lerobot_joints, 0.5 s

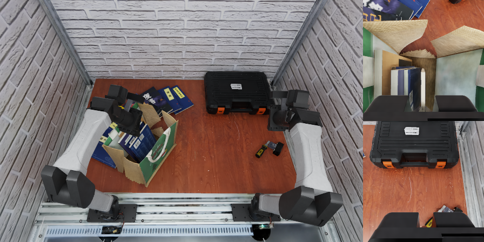R joints -12 76 78 -57 -7 -10, 300 -356 218, 58 -1 -82, -1 -100 0, 0. L joints -11 86 83 -67 19 11, 276 201 198, 26 -38 -89, -46 -86 24, 6. Camera -118 25 928, 54 -1 -84, -1 -100 1
{"right_j1.pos": -12.2, "right_j2.pos": 76.3, "right_j3.pos": 77.7, "right_j4.pos": -56.7, "right_j5.pos": -6.8, "right_j6.pos": -9.7, "right_grip.pos": 0, "left_j1.pos": -11.1, "left_j2.pos": 86.1, "left_j3.pos": 83.0, "left_j4.pos": -66.7, "left_j5.pos": 19.1, "left_j6.pos": 10.7, "left_grip.pos": 8}

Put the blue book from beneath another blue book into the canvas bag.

{"right_j1.pos": -12.2, "right_j2.pos": 76.3, "right_j3.pos": 77.7, "right_j4.pos": -56.7, "right_j5.pos": -6.8, "right_j6.pos": -9.7, "right_grip.pos": 0, "left_j1.pos": -10.9, "left_j2.pos": 86.4, "left_j3.pos": 82.9, "left_j4.pos": -66.6, "left_j5.pos": 19.1, "left_j6.pos": 11.1, "left_grip.pos": 28}
